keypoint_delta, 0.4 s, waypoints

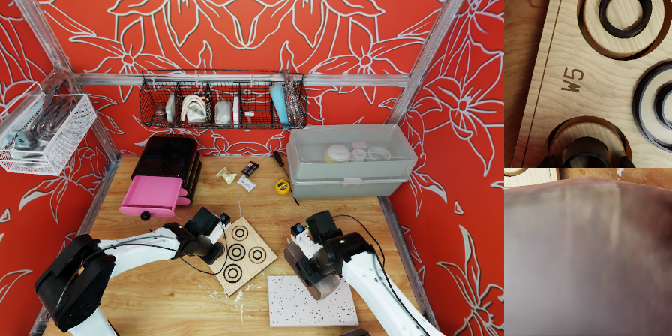R 165 756 278, -12 97 19, 85 0 53, 65. L -130 843 375, 24 92 30, 78 0 -62, 41. Camera 877, 0 75 66, 100 1 0

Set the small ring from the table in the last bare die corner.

R490499503534500522465500479 L497464499505500501498499506
